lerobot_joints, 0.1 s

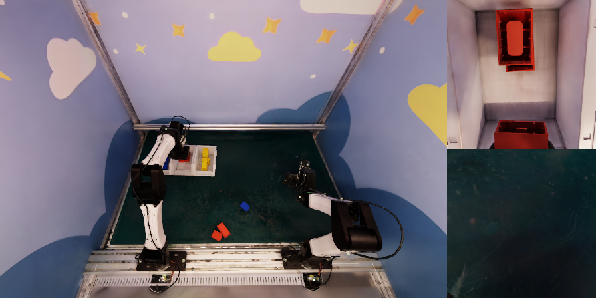R joints -2 86 29 20 10 8, 369 -350 63, 76 -20 -62, -27 -96 -1, 97. L joints -4 124 110 -63 0 0, 468 267 111, 22 -1 -98, -7 -100 0, 31. Camera -113 48 908, 63 -1 -78, -1 -100 0
{"right_j1.pos": -2.4, "right_j2.pos": 86.2, "right_j3.pos": 29.2, "right_j4.pos": 19.8, "right_j5.pos": 9.6, "right_j6.pos": 8.3, "right_grip.pos": 100, "left_j1.pos": -3.9, "left_j2.pos": 123.7, "left_j3.pos": 110.4, "left_j4.pos": -63.4, "left_j5.pos": -0.1, "left_j6.pos": -0.3, "left_grip.pos": 32}

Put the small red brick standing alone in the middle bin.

{"right_j1.pos": -2.4, "right_j2.pos": 86.2, "right_j3.pos": 29.2, "right_j4.pos": 19.8, "right_j5.pos": 9.6, "right_j6.pos": 8.3, "right_grip.pos": 99, "left_j1.pos": -3.5, "left_j2.pos": 124.6, "left_j3.pos": 102.6, "left_j4.pos": -53.5, "left_j5.pos": 0.1, "left_j6.pos": -0.5, "left_grip.pos": 0}
